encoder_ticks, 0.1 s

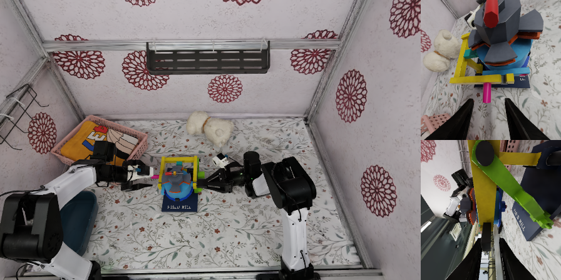R joints 14 122 49 57 -86 71, 317 -49 114, -18 98 -3, 6 -2 -100, 26. L joints -3 93 57 -30 45 85, 340 168 130, 26 -73 -64, -93 -1 -37, 52. Camera -136 -55 900, 65 -1 -76, -2 -100 0
2210,3437,2604,2694,1072,2858,26,2014,3105,2700,1711,2562,3009,52

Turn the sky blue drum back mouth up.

2225,3444,2608,2760,1088,2914,26,2001,3129,2720,1710,2553,2979,52
